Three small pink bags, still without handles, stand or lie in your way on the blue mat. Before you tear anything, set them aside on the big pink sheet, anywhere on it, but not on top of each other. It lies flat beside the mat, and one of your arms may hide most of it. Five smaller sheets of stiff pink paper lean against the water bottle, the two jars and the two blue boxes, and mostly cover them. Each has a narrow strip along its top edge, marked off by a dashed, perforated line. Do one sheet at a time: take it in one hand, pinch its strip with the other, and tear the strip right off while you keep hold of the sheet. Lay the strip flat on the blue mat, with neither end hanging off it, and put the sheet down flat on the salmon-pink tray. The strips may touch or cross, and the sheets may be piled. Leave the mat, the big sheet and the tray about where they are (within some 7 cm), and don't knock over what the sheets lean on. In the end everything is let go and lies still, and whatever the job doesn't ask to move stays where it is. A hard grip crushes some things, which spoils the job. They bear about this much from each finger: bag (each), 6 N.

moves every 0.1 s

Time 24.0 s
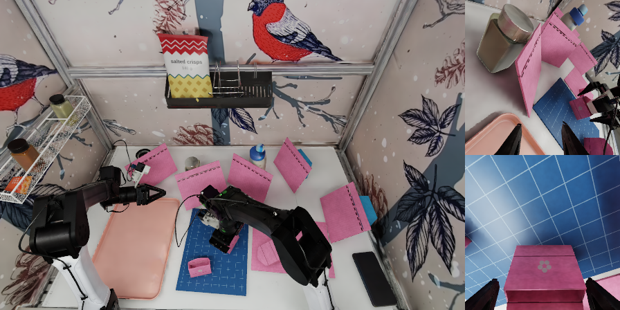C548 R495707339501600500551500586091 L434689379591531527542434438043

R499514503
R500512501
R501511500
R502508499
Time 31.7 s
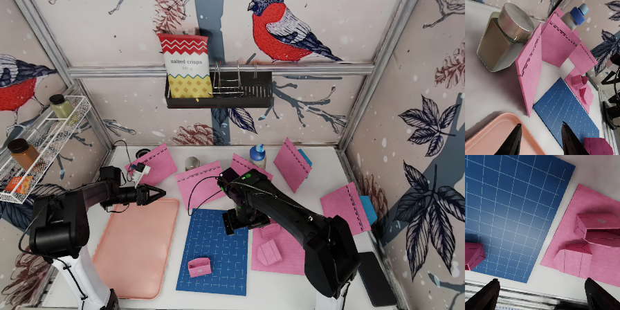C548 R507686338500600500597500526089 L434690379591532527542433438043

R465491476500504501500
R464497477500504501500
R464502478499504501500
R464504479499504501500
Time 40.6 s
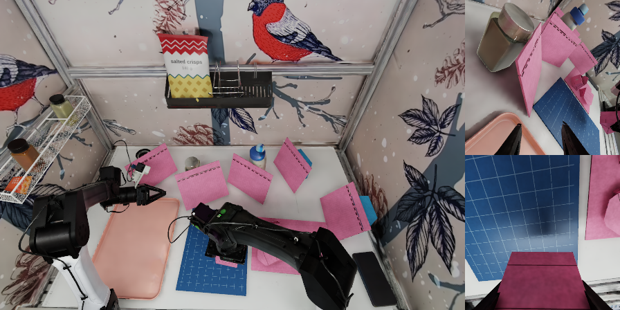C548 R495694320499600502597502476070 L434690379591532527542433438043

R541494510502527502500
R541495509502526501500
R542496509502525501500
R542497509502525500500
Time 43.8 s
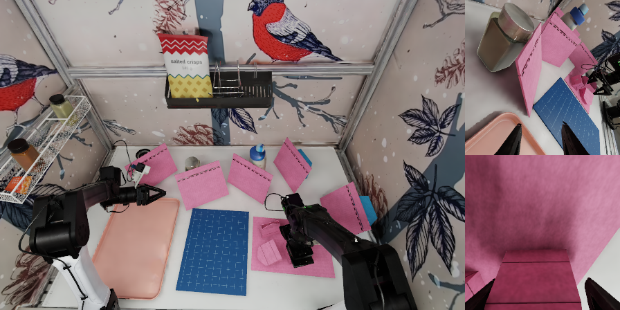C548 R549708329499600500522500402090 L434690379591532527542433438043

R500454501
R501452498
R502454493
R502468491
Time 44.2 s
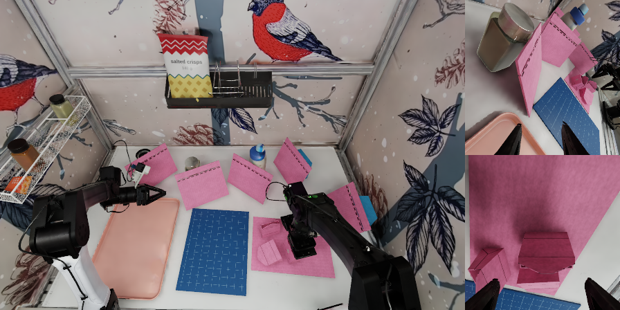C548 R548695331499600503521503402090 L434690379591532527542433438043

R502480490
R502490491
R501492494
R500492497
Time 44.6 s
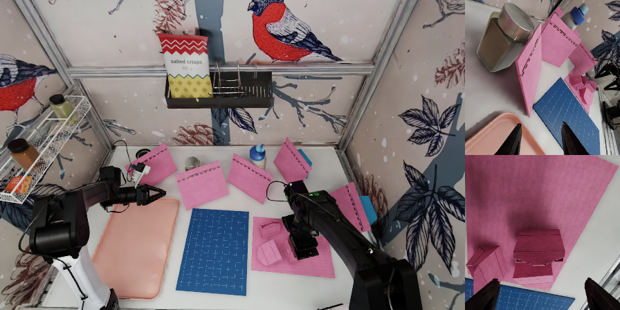C548 R549693329499600500521500402090 L434690379591532527542433438043

R500492498
R500492500
R500493501
R500496501
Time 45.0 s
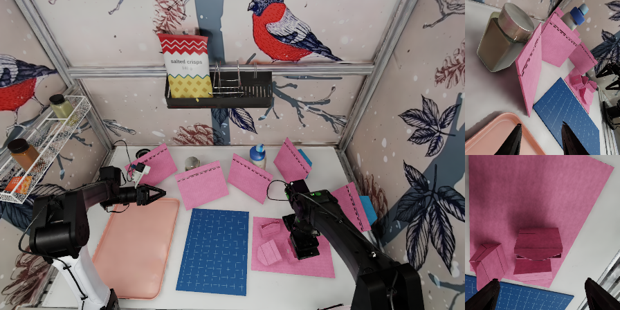C548 R549691329499600501521501402090 L434690379591532527542433438043

hold
hold
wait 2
L503507507
L505514515
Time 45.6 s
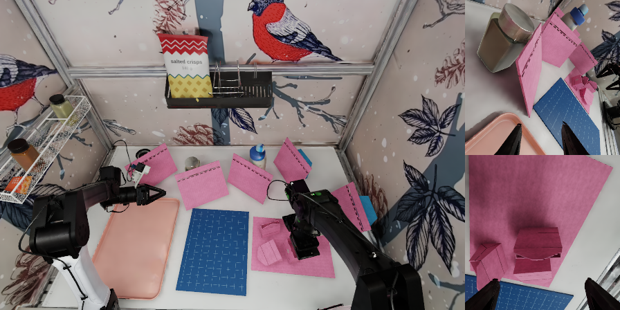C548 R549691329499600500521501402090 L434690380591531528542434438043

L510520521
L514525524
L521521523
L524516523
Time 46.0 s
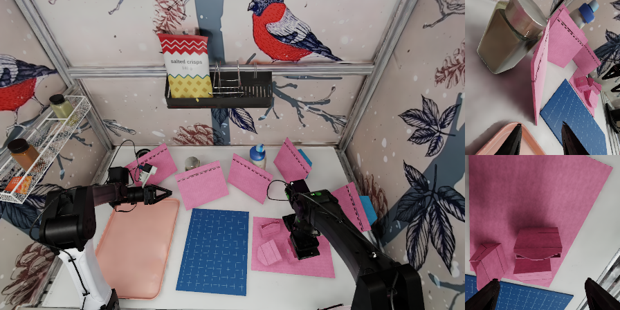C548 R549691329499600500521501402090 L439696384591531526541432439043

L525512522503498501500
L524514519
L520515514
L517515512
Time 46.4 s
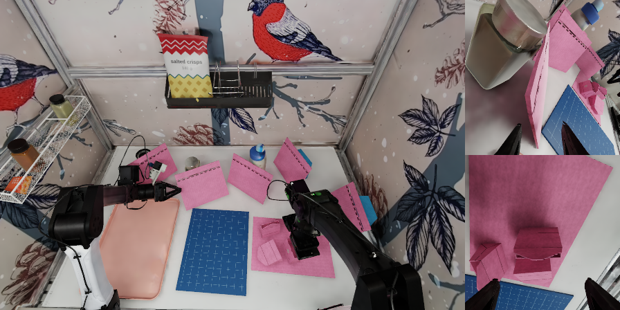C548 R549691329499600500521501402090 L446698388591531527541434437043

L513513510
L511512509
L509513507
L508513505
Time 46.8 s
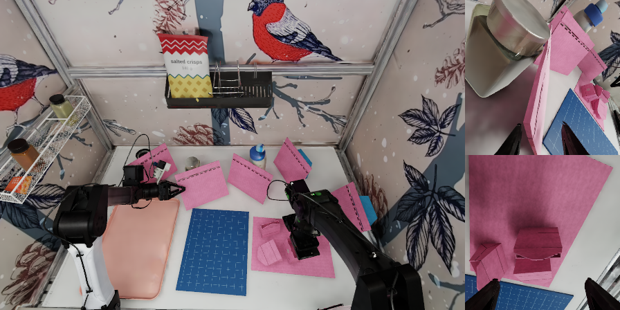C548 R549691329499600500521501402090 L449699390591530528541434437043

R493495502503494496460 L506512504
R486490504507487493460 L506512504
R481486506510482489471 L504511503
R483484506511481487491 L504512502
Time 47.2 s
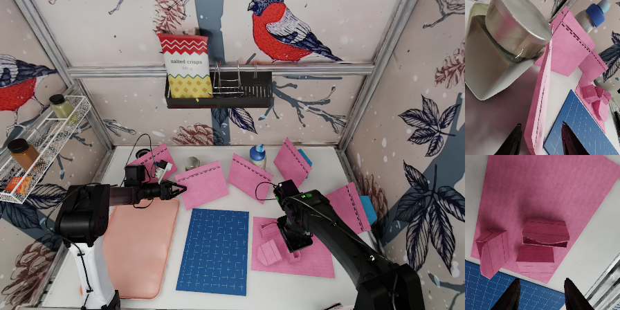C548 R543688330504600507535505406045 L450699390591530528541434438043

R486484507511482486495 L503511502
R489485508511481485500 L503511501
R490485507511481484500 L503511501499499501460
R491486507511480484500 L503511501499499501460
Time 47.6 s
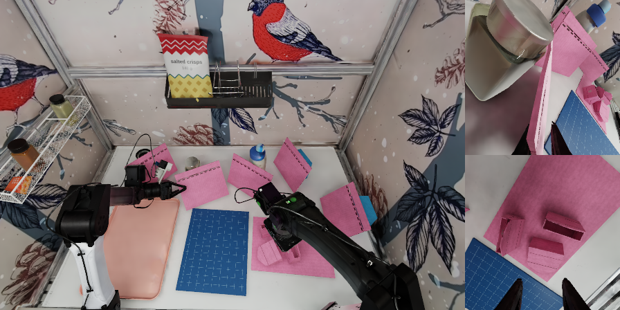C548 R536684331512597520554510417042 L451699391591530528542434437011

R491486507512480484500 L502510500498500501481
R491486508512480483500 L501509500
R491486509512480483500 L500509500
R490484511513480484500 L499509500
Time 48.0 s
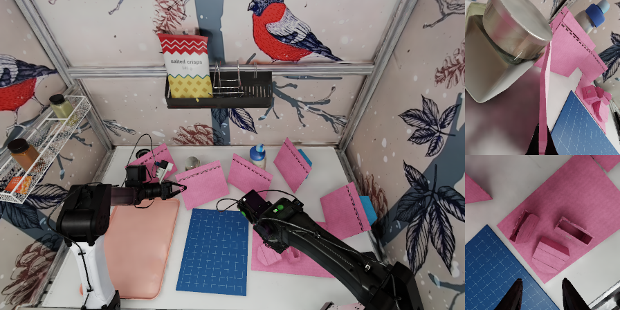C548 R531680332518593531570510429042 L451699391591530528541434437002

R490486512513480484500 L500508499
R489487512513479484500 L500508499
R488486512513479484500 L500502497
R488486513514479484500 L501497495
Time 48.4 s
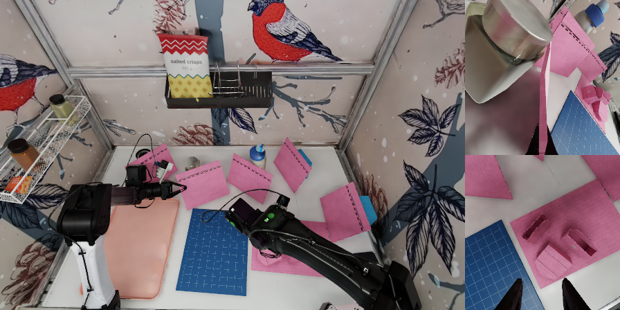C548 R527677333522587545585506447042 L451699391592529528540434437002

R488487513514479484500 L503485491
R488487513514479484500 L505473487
R489488512514479484500 L506464482506500505499
R490490510514479484500 L506458478512502506499
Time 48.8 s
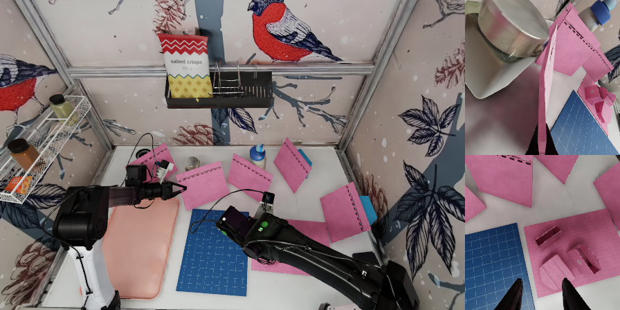C548 R521673335521577560595497470042 L452698388589535530546436439002

R490490510514478484500 L507456478519504507499
R489489510515478484500 L505456483525505508499
R488488511515478485500 L502456488529505509499
R487488510515479485500 L501457490531505510499
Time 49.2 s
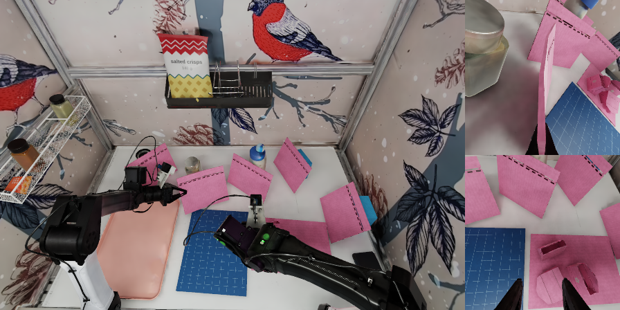C548 R518671336516568572599486492042 L453694382585541532550451429002

R487488511515479485500 L502457491532505510499
R486488510515479485500 L503457491532506510499
R486488510515478486500 L503457492533506510499
R484486509515478487500 L502457493534506510499
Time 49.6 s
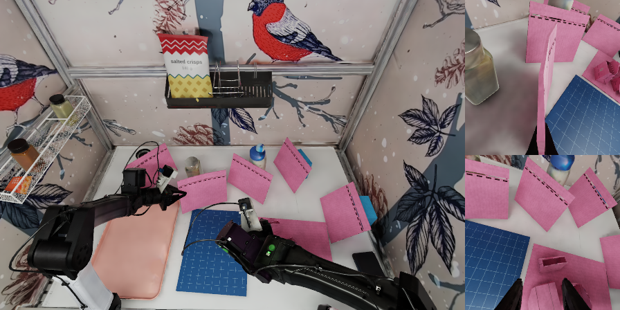C548 R515669338507558581595472511042 L454690378582544537551475418002

R483485509515478487500 L502458493534505510499
R482484509515478487500 L502457494535505510499
R482485508515478487500 L502457495535505510499
R482486507515478488500 L502457495535505510499
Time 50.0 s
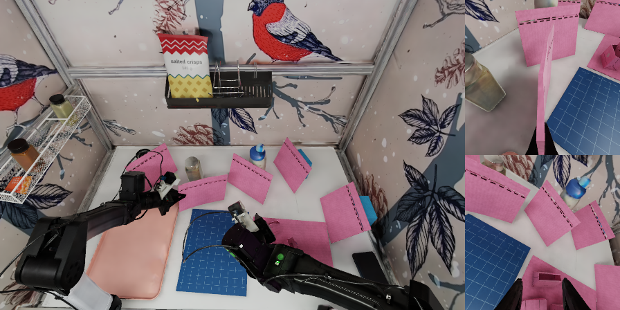C548 R512667339496549587586457528042 L454688374578545544549501413002

R480486507515477489500 L501456495535505509499
R479486507514476489500 L502456495535506509499
R479485506514476490500 L503455495536506509499
R479484506514475490500 L503455495536506509499
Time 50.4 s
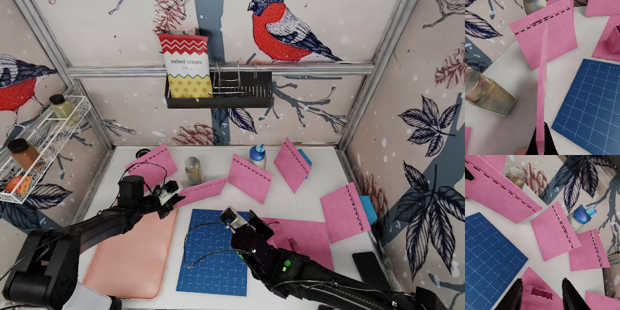C548 R508665340482541590571443540042 L454685371574544551543527414002

R479484505514475490500 L504455494536506509499
R479484504514475490500 L503454494536505509499
R478484503514474490500 L504453494536505508499
R479485502514474490500 L504453493536505508499
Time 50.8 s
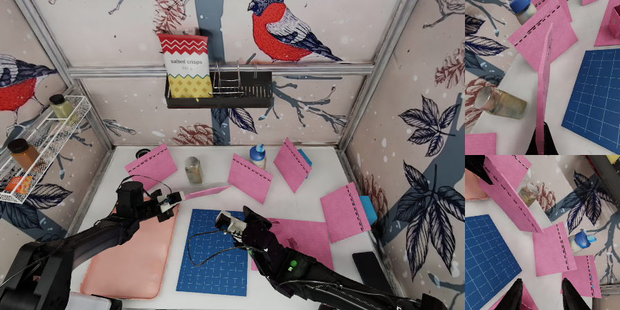C548 R505662342468536588553430548042 L455683368571541557533552421002

R479485501514473490500 L504452493536506508499
R479486500514473490500 L504452492536506508499
R479486499514473490500 L504451491536506508499
R479486498514473490500 L505452489536505508499
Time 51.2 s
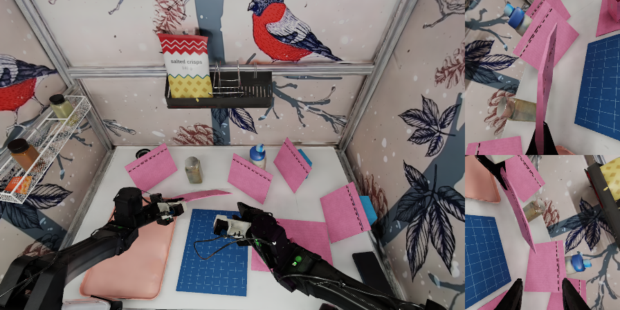C548 R501660343453533582532420551042 L455679365569536563521573435002

R478485497515473490500 L505451488536505508499
R478484498515472491500 L505451488536505507499
R478482498515473492500 L504452489535505507499
R479481499514476494500 L504453490532505505499
